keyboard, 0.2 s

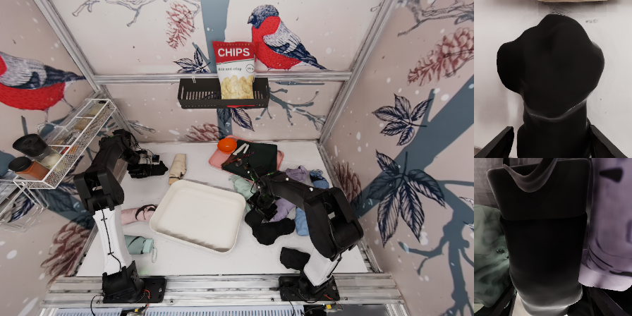R 90 760 320, -16 98 -7, 71 6 -70, 68. L -482 746 565, 12 97 22, 7 22 -97, 72. Camera 797, 0 77 64, 100 1 0

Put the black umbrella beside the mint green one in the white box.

R> x1 L> f1 x1
